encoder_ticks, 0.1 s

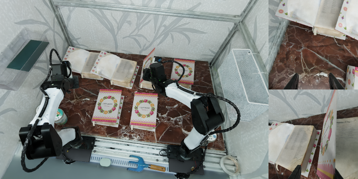R joints 33 97 62 4 11 31, 426 -63 178, 80 31 -52, 12 -92 -38, 44. L joints 13 63 49 -35 -2 0, 300 370 183, 64 15 -76, 22 -98 0, 45. Camera -183 -19 918, 54 3 -84, 9 -100 2
2422,3146,2751,2095,2168,2405,44,2191,2760,2603,1652,2028,2045,45

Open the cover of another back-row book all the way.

2480,3215,2838,2022,2295,2296,44,2191,2760,2603,1652,2028,2045,44
